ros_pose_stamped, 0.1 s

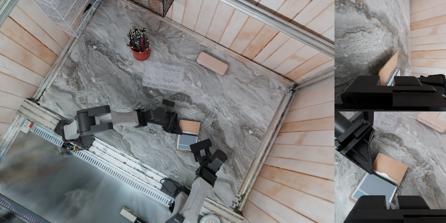R 239 -269 24, 51 52 -69, 73 -68 3, 0. L 256 -161 19, 25 -86 -45, -7 -48 88, 3. Camera 188 -124 1182, 12 6 -99, 47 -88 0
right_pose: {position: {x: 0.2385, y: -0.2690, z: 0.0239}, orientation: {x: -0.839, y: -0.373, z: -0.369, w: 0.145}}
right_gripper: {position: 0.0000}
left_pose: {position: {x: 0.2559, y: -0.1608, z: 0.0192}, orientation: {x: 0.850, y: 0.033, z: 0.128, w: 0.510}}
left_gripper: {position: 0.0028}

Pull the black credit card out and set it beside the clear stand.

right_pose: {position: {x: 0.2294, y: -0.2681, z: 0.0182}, orientation: {x: -0.851, y: -0.365, z: -0.345, w: 0.155}}
left_pose: {position: {x: 0.2686, y: -0.1556, z: 0.0212}, orientation: {x: 0.848, y: 0.039, z: 0.135, w: 0.511}}
left_gripper: {position: 0.0000}
